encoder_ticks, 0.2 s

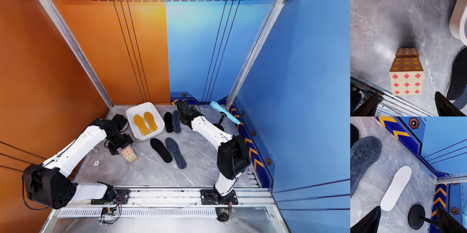R joints 28 103 85 -29 34 -23, 462 -163 212, 77 -24 -59, 29 -70 65, 75. L joints -13 83 70 -78 1 -53, 229 247 150, 0 -1 -100, 65 -76 0, 80. Camera -61 -64 788, 65 0 -76, 0 -100 -1
2370,3224,3014,1722,2438,1782,75,1896,2991,2846,1165,2054,1445,80

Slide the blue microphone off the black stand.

2325,3198,2973,1750,2469,1711,75,1896,2991,2846,1166,2054,1445,80
